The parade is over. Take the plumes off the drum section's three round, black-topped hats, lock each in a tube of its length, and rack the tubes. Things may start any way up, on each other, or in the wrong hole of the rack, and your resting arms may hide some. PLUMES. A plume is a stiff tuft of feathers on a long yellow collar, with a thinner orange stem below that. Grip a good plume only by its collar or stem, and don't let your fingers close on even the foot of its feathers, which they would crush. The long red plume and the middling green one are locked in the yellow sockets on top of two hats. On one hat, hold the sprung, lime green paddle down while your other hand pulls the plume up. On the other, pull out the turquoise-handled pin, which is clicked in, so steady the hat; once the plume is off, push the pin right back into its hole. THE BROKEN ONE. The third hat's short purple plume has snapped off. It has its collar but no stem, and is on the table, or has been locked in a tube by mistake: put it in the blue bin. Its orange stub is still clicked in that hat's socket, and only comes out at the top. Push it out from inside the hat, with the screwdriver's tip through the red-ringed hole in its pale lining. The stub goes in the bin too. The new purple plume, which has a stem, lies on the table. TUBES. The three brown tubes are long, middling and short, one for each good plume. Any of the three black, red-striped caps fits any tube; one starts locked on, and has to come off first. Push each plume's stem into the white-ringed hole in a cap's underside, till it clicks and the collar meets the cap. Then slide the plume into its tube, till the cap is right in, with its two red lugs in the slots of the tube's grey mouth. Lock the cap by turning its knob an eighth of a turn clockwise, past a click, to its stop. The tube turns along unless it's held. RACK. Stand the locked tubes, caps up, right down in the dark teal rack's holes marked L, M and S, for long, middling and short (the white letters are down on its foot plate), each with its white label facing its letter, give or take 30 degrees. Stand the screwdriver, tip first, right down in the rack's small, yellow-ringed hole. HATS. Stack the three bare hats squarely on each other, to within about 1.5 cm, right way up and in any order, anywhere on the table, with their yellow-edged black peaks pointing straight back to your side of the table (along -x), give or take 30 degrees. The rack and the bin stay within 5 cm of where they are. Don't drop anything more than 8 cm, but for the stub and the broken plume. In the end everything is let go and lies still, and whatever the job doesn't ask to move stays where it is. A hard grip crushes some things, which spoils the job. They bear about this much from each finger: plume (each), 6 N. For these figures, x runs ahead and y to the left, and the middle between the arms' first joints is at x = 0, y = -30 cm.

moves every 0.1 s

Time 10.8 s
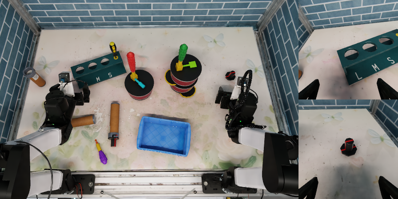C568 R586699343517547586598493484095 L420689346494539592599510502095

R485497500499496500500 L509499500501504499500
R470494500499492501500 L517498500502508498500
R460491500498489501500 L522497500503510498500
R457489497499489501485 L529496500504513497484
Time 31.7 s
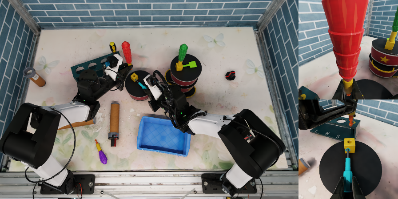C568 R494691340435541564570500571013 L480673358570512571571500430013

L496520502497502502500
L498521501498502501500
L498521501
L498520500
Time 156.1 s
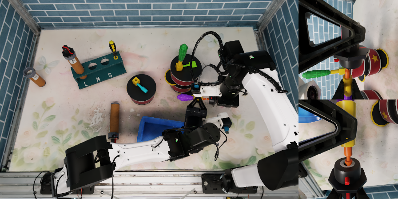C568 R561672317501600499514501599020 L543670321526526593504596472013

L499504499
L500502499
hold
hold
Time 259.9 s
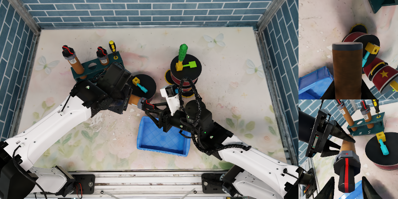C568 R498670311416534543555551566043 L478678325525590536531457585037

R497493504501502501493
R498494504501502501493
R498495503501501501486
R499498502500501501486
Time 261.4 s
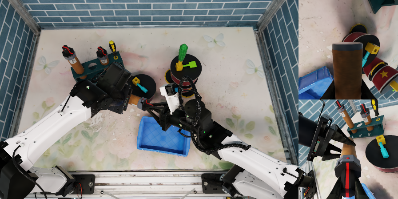C568 R497669312417532545555551566020 L478678325525590536531457585037

R500500499512495494490
R501501499517494491490
R501501499520492489490
R501501499521492488490
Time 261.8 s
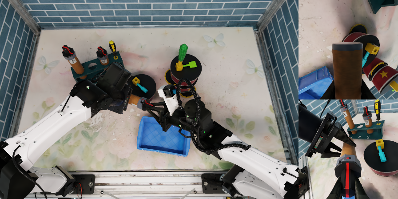C568 R497669312417533545555538575020 L478678325524590536530457585037

R501501499522491488490
R501501499523492488490
R501501499523491488490
R501502499523491487490
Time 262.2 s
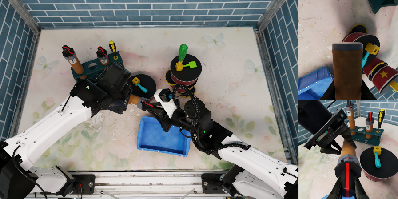C568 R497669312417533545552515584020 L478678325524590536530457585037

R501502498523491487490
R501502498522491488490
R501502498522491488490
R501502498522491488490
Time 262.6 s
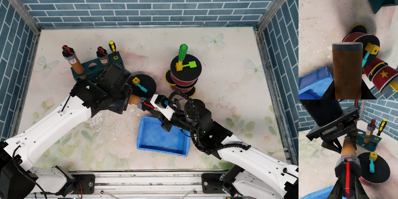C568 R497669312417533545545492589020 L478678325524590536530457585037

R501502498522491488490
R503501497513494493490
R505500497504498498490
R509498494
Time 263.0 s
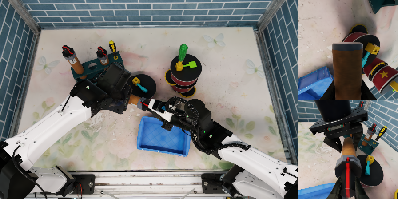C568 R497669312417533545540479589020 L478678325525590536530458585037

R512497491
R515496489
R515497489
R513498489 L498502499
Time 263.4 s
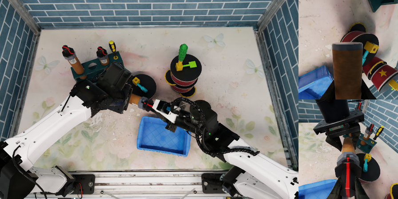C568 R501666311417532547542478588020 L479677325526589537530457585037

R510501490 L497502498
R510509490497498498490 L497502499
R511514489496498497490 L497502499
R512515489496498496490 L498502499
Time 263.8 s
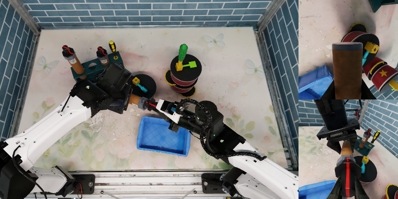C568 R503662310417529547542478588020 L478678325526590536530457585037

R513514489496498497490 L498502499
R510516490496498497490 L498502499
R507518491496498496490 L499501499
R505519492496498496490 L499501499
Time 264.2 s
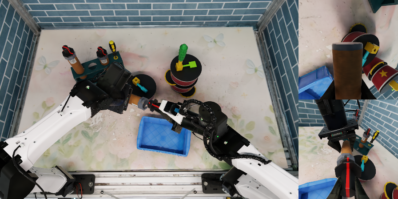C568 R505662309417529547542478588020 L478678325525590536530457585037

R504518493496498496490
R504516493497498497490
R504516493497498497490
R504513494498499498490
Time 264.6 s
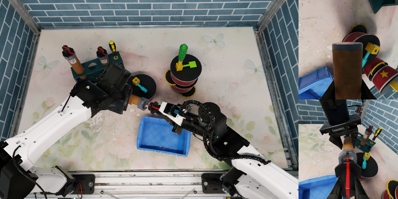C568 R505665308417532545540479589020 L478678325525590536530457585037

R503508497
R501502499
hold
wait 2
R509488501502499502490 L508499500506501499490
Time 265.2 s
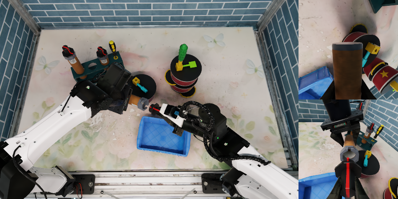C568 R506666307417533545540479589020 L478678324524590536531457585037

R518476502505498504490 L516499501512502498490
R523469502507497505490 L521496502515503497490
R520465505507495506490 L523487508519502493490
R516465510506494506490 L523481513522500490490
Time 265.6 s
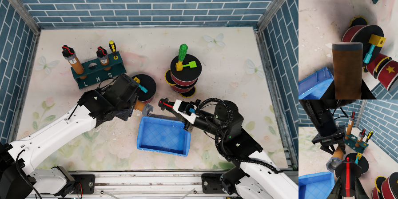C568 R515658310416525548542476587020 L483682321526586543536450579037

R513464513505495506490 L521481513522500490490
R512466519500494507490 L521481512524501489490
R512471524494494507490 L520480512525502488490
R509479521492494506490 L516479512522502489490
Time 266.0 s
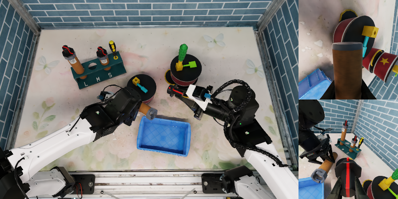C568 R521649319414520548544478587020 L487683320532577555536436568037

R506490516486495506490 L516476511525504490490
R503498513481496506490 L516474509528506490490
R503510516480501503490 L514477502530509494490
R504518518481506499490 L513476501531509496490
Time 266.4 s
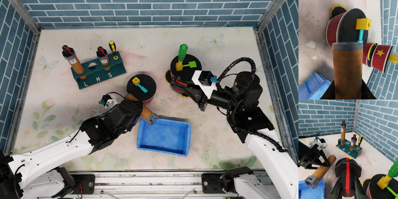C568 R523649324413523544543492590020 L489685318539565566541424551037

R500529515488510496490 L511473501533508496490
R497536517495513493490 L508471500534507495490
R498528514498511494490 L507465504533504499490
R499520511499508496490 L509457509532502502490
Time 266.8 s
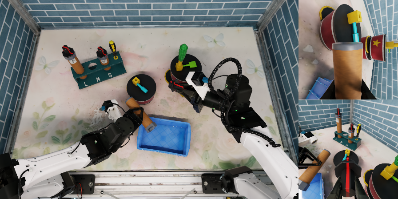C568 R523659326418531549550495587020 L490685314543550575549417527037

R502505511501506499490 L511451511532500505490
R500500508501504500490 L508456509530499508490
R499502506 L506464506528498511490
R499503504 L504470504526498512490
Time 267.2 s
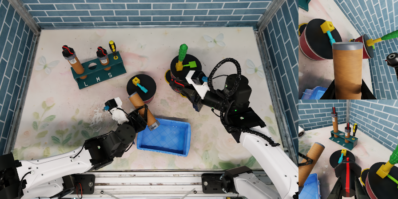C568 R523659328420531552553493585020 L493676314541534585559419503037

R499503503 L504473502526498513490
R499502502 L505473501526498513490
L506472500526497513490
L507472498526497513490
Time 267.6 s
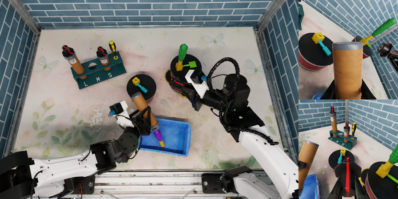C568 R523659329421531553554494584020 L495673313538522590573433485037

L506473497525497511490
L505475497522497510490
L504476498519498507490
L504477498517498505490
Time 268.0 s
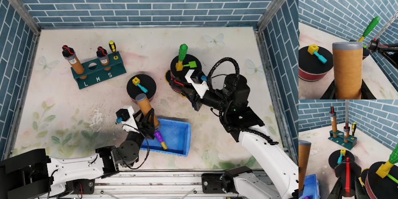C568 R523659329421531553554494584020 L498670311536510593581448474037

L504481497516498505490
L505484496515499505490
L504484496514499504490
L502484498510499500490
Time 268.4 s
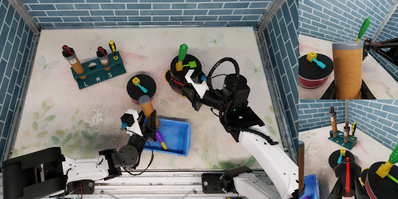C568 R523659329421531553554494584020 L499669309536502593586460468037

L500485500507499498490
L500487501504499496490
L500490501503500496490
L501492500502500496490
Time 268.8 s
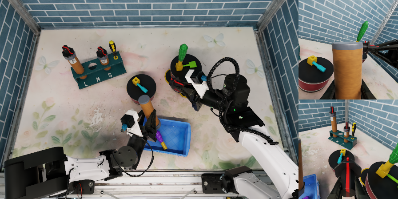C568 R523659329421531553554494584020 L499667309535499594586461468037

L501493500502500496490
L501495500501500497490
L501497500
L501498500
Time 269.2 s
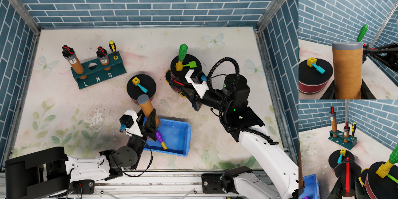C568 R523659329421531553554494584020 L499666309534497594585459468037

L501499500
hold
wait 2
L501485500
L501470500
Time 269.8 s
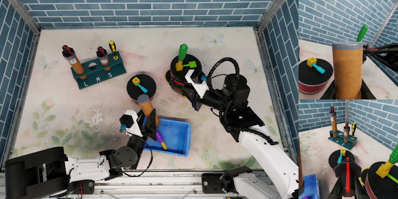C568 R523659329421531553554494584020 L499665309534497594586460468037

L498466514495496496490
L495470528491492493490
L495490526490493497490
L486510531486491499490
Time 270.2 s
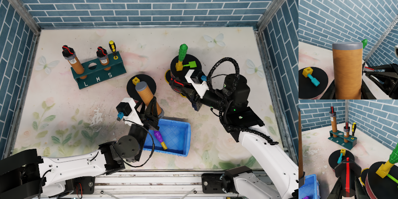C568 R523659329421531553554494584020 L499654316528499596584451475037

L481517531484491498490
L481510528486492496490
L479509526486492494490
L476514523484493494490
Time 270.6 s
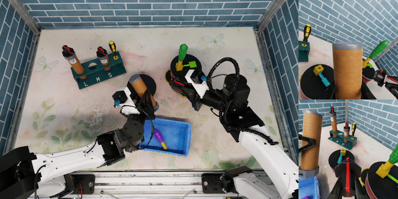C568 R523659329421531553554494584020 L493659325518512598584447491037

L477515521485493495490
L472518518484493495490
L471521514482494494490
L474517511485495494490
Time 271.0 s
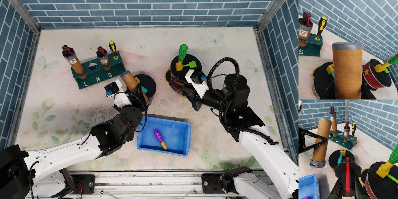C568 R523659329421531553554494584020 L484666331511527596583444506037

L472518506483495493490
L471521502480495493490
L476514500484496494490
L475515496482495494490
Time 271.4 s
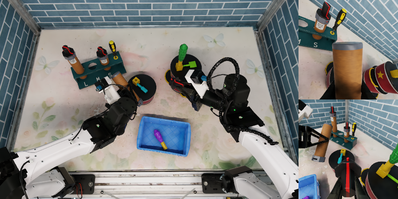C568 R523659329421531552554494584020 L476673333507542591580443520037

L474520491480496494490
L468524487477495494490
L465526484475494494490
L469527478473495495490
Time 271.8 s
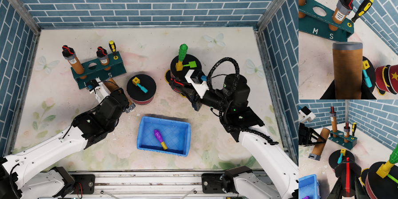C568 R523659329421531552554494584020 L467680331504560580576446536037

L471529475472496496490
L473528472472496496490
L474528469473496496490
L477529466473495497490
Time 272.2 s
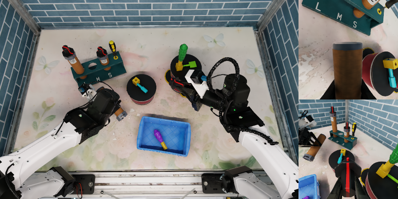C568 R523659329421531552554494584020 L458690324503578562572456553037

L479530464473495497490
L485521471479496498490
L486522471481496500490
L488523471482496501490
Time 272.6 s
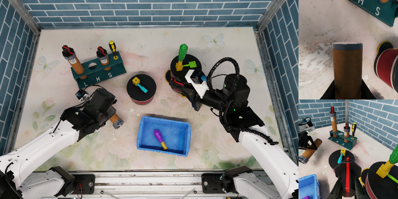C568 R523659329421531552554494584020 L455696318503588547570464561037

L487524471482495501490
L486523472484495502490
L487523477487496502490
L488523481490496502490
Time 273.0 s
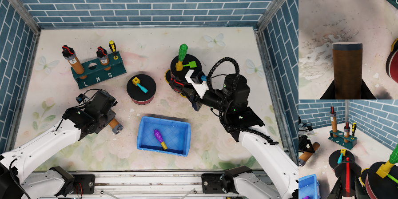C568 R523659329421531552554494584020 L454701313502592538569471566037

L489521486492497502490
L491515490495497501490
L492512492496497501490
L493512493496497501490
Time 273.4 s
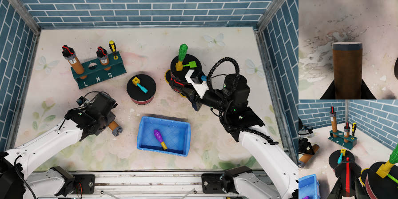C568 R523659329421531552554494584020 L453704312502593536569472567037

L492515492496497501490
L492516491496497501490
L492513491496497501490
L493509492496498501490
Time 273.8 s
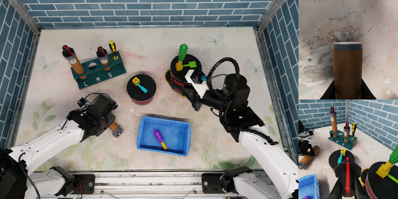C568 R523659329421531552554494584020 L453707312502593536569472567037

L493507493496498501490
L492506492496498502490
L492507491495497502490
L491507491495497502490
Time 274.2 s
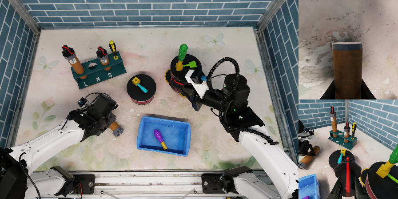C568 R523659329421531552554494584020 L453707312502593536569472567037

L491506491495498502490
L493505492496498502490
L496503495
L499501497
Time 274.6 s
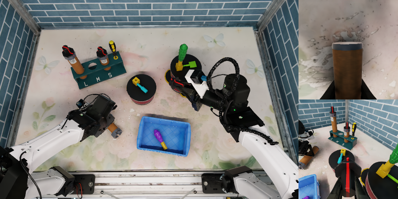C568 R523659329421531552554494584020 L452708311500594534568475569037

L500501498
hold
L500500499500500500524
L500500499500500500524
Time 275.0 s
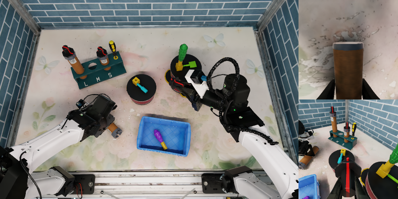C568 R523659329421531552554494584020 L451708310500594533567476570051

L500500499500501500516
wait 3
L501494501
L501489500
L501480497
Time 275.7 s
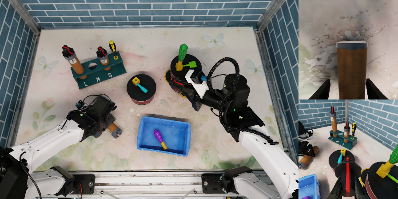C568 R523659329421531552554494584020 L451708309499595532567477570059

L501471497
L502459497
L503453496
R508500505498501498490 L506454497507505501500
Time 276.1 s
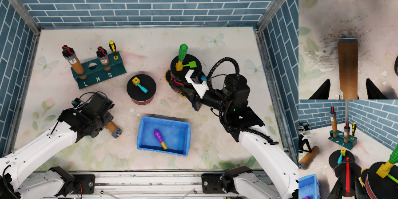C568 R523659329421531552553495584020 L451697308501594534568475569059

R516501511495503497490 L508459497512510504500
R523500515494504497490 L514468504516513506500
R529498518495505497490 L519471514519515507500
R529499515496503498490 L526475525521515507493
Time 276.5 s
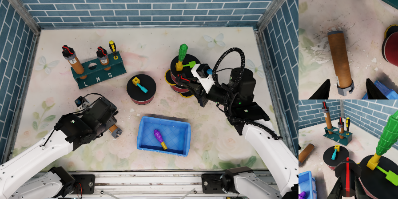C568 R530660334424537554558498582020 L456690306503590543578471556058

R528500513496502499490 L534474534524516506493
R518499508 L528477532520511504495
R516498508498501499490 L531477534521510503493
R517496510499501499490 L534476536522511503494
